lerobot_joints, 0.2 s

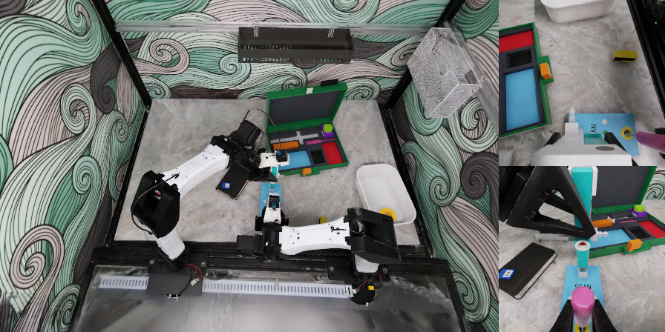R joints 86 102 61 -47 70 88, 177 -9 133, 94 -4 -33, -5 -100 0, 17. L joints -36 97 77 -40 36 48, 272 -15 169, -2 -71 -71, -100 6 -3, 39. Camera -159 45 956, 50 3 -86, 3 -100 -1
{"right_j1.pos": 86.1, "right_j2.pos": 102.2, "right_j3.pos": 61.3, "right_j4.pos": -46.9, "right_j5.pos": 70.3, "right_j6.pos": 87.9, "right_grip.pos": 19, "left_j1.pos": -35.7, "left_j2.pos": 97.4, "left_j3.pos": 76.9, "left_j4.pos": -40.1, "left_j5.pos": 35.7, "left_j6.pos": 48.1, "left_grip.pos": 42}

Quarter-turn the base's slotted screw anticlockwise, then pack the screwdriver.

{"right_j1.pos": 86.3, "right_j2.pos": 102.6, "right_j3.pos": 60.0, "right_j4.pos": -44.2, "right_j5.pos": 70.3, "right_j6.pos": 87.0, "right_grip.pos": 2, "left_j1.pos": -35.7, "left_j2.pos": 97.4, "left_j3.pos": 76.9, "left_j4.pos": -40.1, "left_j5.pos": 35.7, "left_j6.pos": 48.1, "left_grip.pos": 28}
